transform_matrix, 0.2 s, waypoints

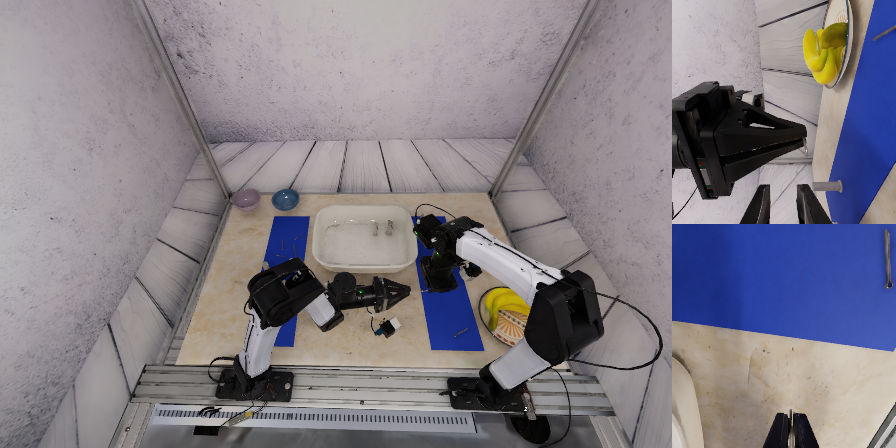R 242 -180 124, -3 0 -100, -99 -16 3, 2. L 225 -101 132, 16 -99 1, 1 -1 -100, 15. Camera -157 50 862, 65 6 -76, 4 -100 -4
right matrix: 0.162 -0.986 -0.028 0.242 -0.987 -0.162 -0.004 -0.180 -0.001 0.028 -1.000 0.124; gripper: 0.002
left matrix: -0.988 0.011 0.155 0.225 -0.155 -0.008 -0.988 -0.101 -0.010 -1.000 0.009 0.132; gripper: 0.015

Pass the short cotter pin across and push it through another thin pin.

right matrix: 0.161 -0.987 -0.017 0.240 -0.987 -0.161 0.004 -0.179 -0.007 0.016 -1.000 0.133; gripper: 0.000
left matrix: -0.985 -0.008 0.171 0.229 -0.171 0.010 -0.985 -0.114 0.006 -1.000 -0.012 0.122; gripper: 0.014
